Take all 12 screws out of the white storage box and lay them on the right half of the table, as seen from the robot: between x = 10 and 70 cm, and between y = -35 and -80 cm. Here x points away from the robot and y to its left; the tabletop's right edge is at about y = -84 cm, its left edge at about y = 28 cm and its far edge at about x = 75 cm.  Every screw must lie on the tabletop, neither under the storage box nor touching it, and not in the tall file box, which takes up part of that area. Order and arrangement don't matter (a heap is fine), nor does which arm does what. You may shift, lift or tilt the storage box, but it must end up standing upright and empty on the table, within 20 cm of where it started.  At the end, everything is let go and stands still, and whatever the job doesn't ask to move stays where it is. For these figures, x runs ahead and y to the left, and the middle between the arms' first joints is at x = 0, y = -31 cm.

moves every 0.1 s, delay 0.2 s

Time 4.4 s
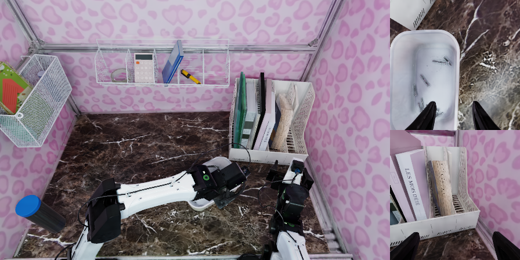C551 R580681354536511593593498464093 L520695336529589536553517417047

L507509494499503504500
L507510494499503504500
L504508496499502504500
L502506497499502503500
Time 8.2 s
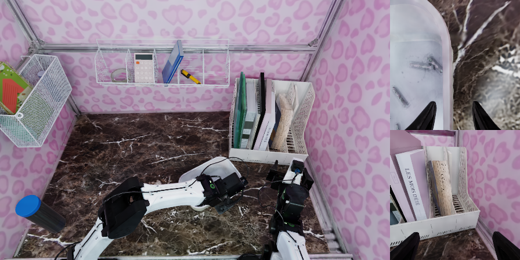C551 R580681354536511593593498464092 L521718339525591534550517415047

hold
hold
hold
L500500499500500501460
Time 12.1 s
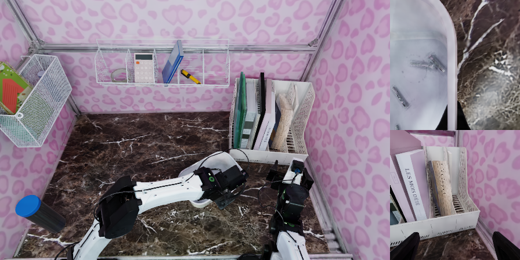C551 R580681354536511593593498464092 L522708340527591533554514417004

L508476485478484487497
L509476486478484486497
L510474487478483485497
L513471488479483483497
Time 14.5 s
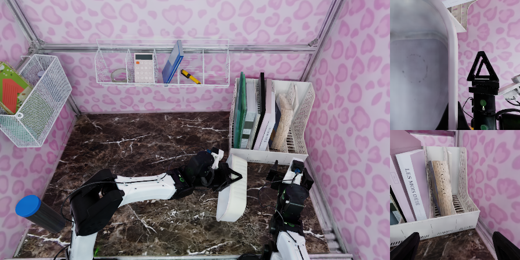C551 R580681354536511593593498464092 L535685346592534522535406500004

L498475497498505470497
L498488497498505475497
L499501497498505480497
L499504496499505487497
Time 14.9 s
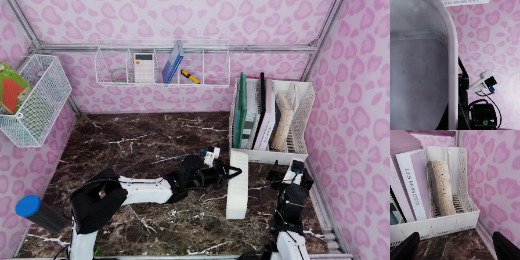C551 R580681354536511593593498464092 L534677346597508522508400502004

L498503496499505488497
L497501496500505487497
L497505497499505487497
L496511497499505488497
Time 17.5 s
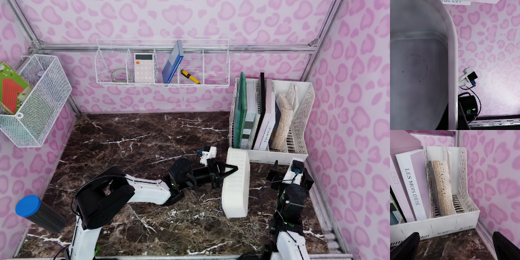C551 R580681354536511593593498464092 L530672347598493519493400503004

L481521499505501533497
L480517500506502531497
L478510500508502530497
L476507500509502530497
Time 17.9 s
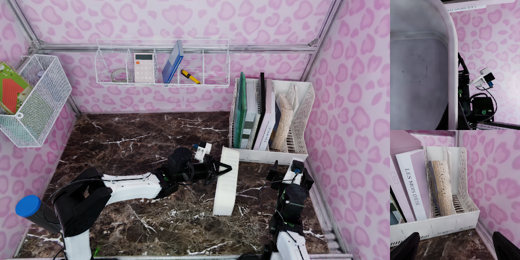C551 R580681354536511593593498464092 L525676348596520519521402498004

L473505500509501530497
L471505500508501531497
L470507500508501531497
L468508500508501532497
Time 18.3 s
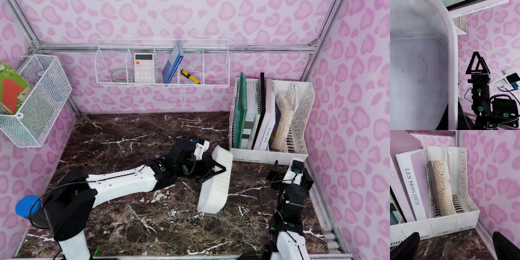C551 R580681354536511593593498464092 L520679349588543520545411492004

L466511500508501532497
L465513499508501532497
L466517498508501533497
L467521497507501533497
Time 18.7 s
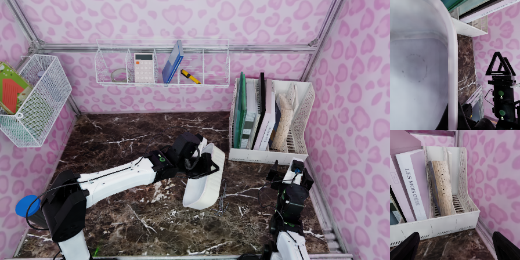C551 R580681354536511593593498464092 L514680351574563523566427486004

L468526497506501534497
L469532495505502535497
L469536494505502536497
L468535495506502536497
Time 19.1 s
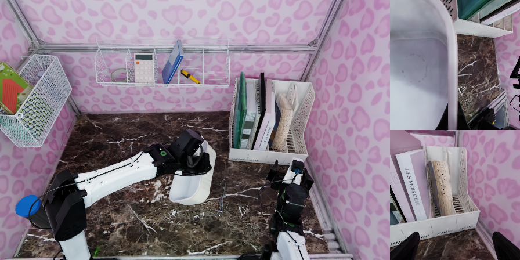C551 R580681354536511593593498464092 L507683353557577530582446481004

L468536496506501536497
L469536497507501536497
L470541497507501535497
L470543497507501535497
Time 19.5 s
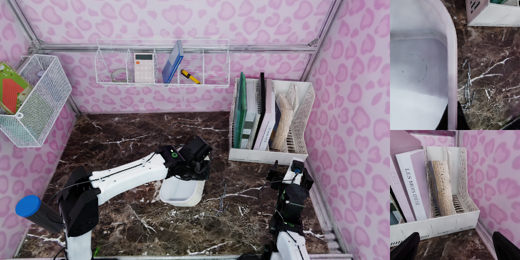C551 R580681354536511593593498464092 L502694353534588533594472479004

L474532497505501528497
L476527498505501525497
L479520499505501521497
L481518499505502519497
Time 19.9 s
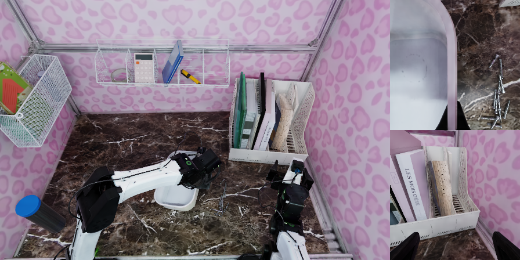C551 R580681354536511593593498464092 L498707352512592537597496478004

L483517497503502518497
L484515496502502516497
L486513496502502514497
L486510496502502513497
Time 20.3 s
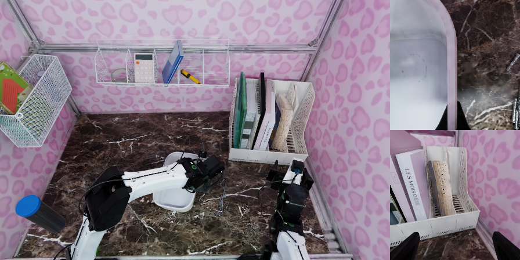C551 R580681354536511593593498464092 L496713353503592540597506478004

L487508496502502512497
L487509496502502511497
L487510495501502511497
L487513495501502511497
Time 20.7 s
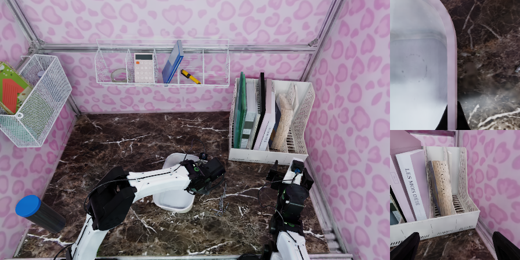C551 R580681354536511593593498464092 L496716353500591541597510478004

L486512495500502510497
L486512494500502510497
L486512495500501510497
L486511494500501510497
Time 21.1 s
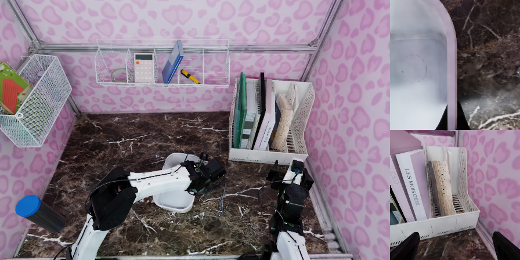C551 R580681354536511593593498464092 L496716354500591542597511478004

L486511494499501510497
L486511494499501510497
L487510494499501509497
L488508494498501508497
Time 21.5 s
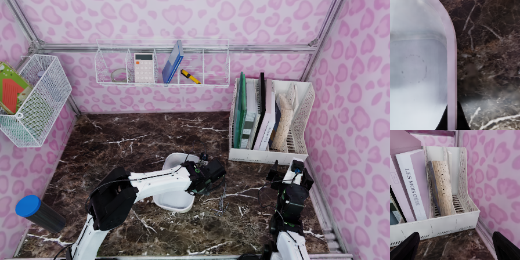C551 R580681354536511593593498464092 L496717354498590543597512478004

L490505494498500506497
L493502496498500503497
L496500497
L496500497
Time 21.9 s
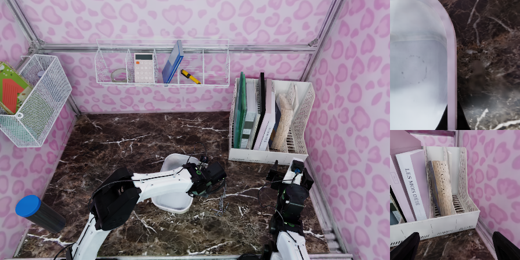C551 R580681354536511593593498464092 L494719353494590543596517477004

L496501497
L496501497
L497500497
L498500497
L498500497
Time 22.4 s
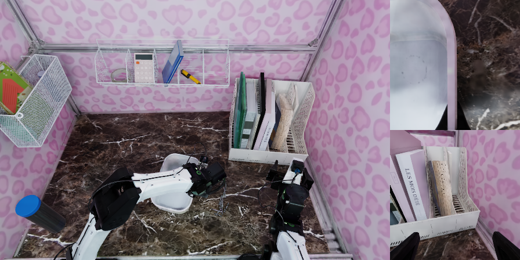C551 R580681354536511593593498464092 L494719353493590543596518477004

L498500498
L498500498
L498500498
L499500498
L499500498499500500525
L499500498499500500525
L501499500500500499517
L510493507503500496500
L512492509505500495500
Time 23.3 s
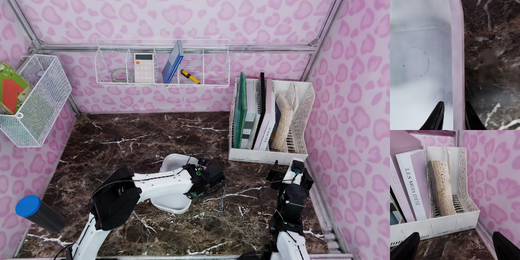C551 R580681354536511593593498464092 L490721350489591539594522476027

L512492509505500495500
L511487506504500495514
L510482502504500496514
L508467493503500497507
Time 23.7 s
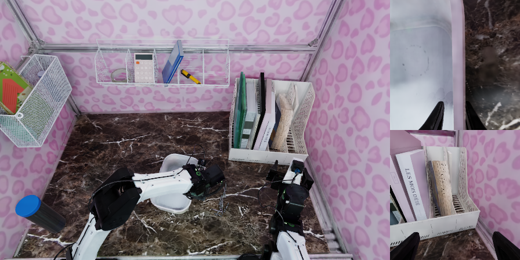C551 R580681354536511593593498464092 L491721350490591539595521476031

L507454484502500498500
L506439477
L503433473
L497442475
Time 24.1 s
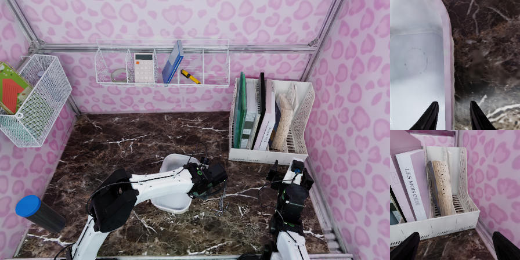C551 R580681354536511593593498464092 L494714349493591541595518475041

L492455478501498503500
L489474486500498505500
L488486493500498505500
L489492497501498504500
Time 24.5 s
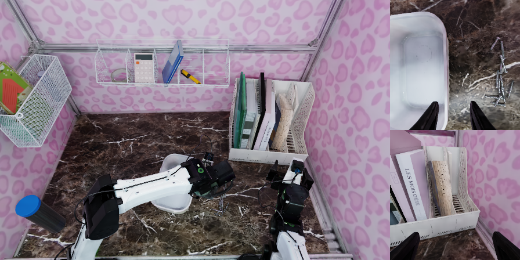C551 R580681354536511593593498464092 L498697342497591542596515475041

L492494499502499503500
L494494500
L495494500
L496494500
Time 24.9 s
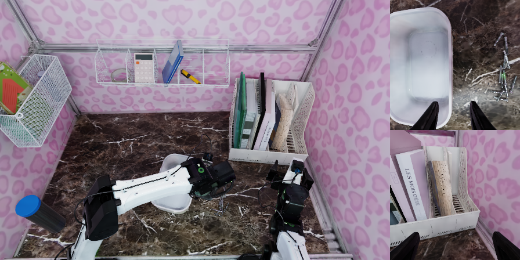C551 R580681354536511593593498464092 L496696341494591541595518476041

L498495500
L499496499
L500497499
hold
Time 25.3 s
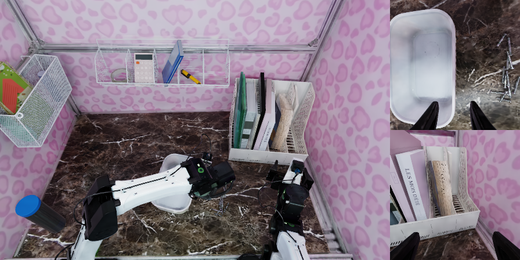C551 R580681354536511593593498464092 L495695341492590542595519476041

hold
hold
hold
hold
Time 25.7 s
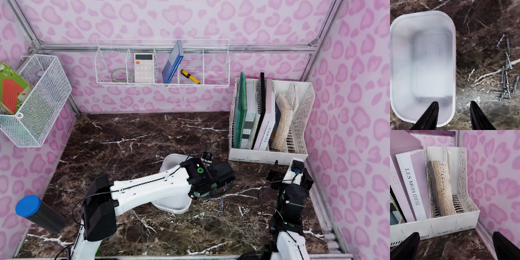C551 R580681354536511593593498464092 L495694341492590543595519476041

hold
hold
hold
hold
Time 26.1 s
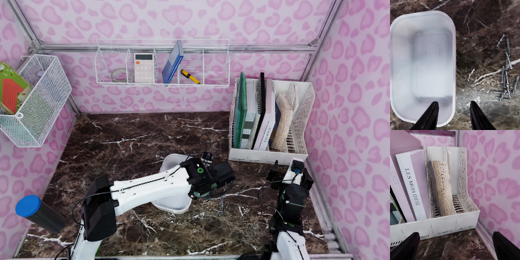C551 R580681354536511593593498464092 L495694341492590543595519476041

hold
hold
hold
hold
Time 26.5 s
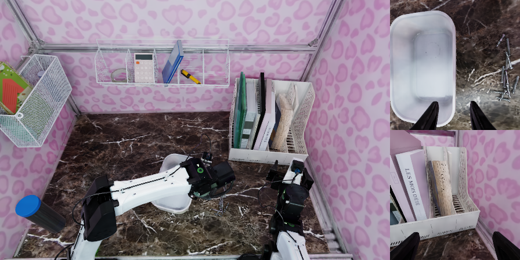C551 R580681354536511593593498464092 L495694341492590543595519476041

hold
hold
hold
hold
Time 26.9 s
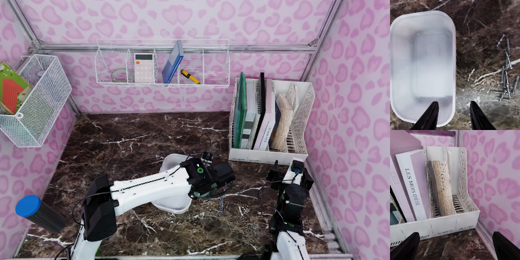C551 R580681354536511593593498464092 L495694341492590543595519476041

done
